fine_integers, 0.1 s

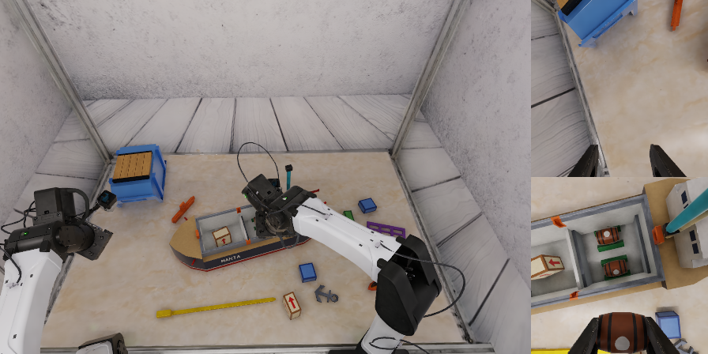R 305 -76 158, 42 5 -91, 5 -100 -4, 42. L 261 372 201, 53 14 -84, -33 -87 -36, 44. Camera -136 -49 865, 66 -1 -75, -2 -100 -1
30460,-7617,15779,-30218,-594,-6641,4153,26110,37174,20119,-27083,6240,-7371,4360

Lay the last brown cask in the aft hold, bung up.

32903,-6638,14719,-30500,-2672,-5355,3116,26125,37173,20125,-27079,6238,-7382,4332
